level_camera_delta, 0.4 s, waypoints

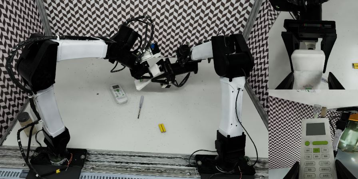R 81 541 721, -97 15 -18, 21 21 -95, 55. L 62 511 705, 68 67 30, 23 19 -95, 55. Camera 707, 0 66 75, 100 0 0

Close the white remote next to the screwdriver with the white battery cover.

R500504501501501498494 L504476499507502492501
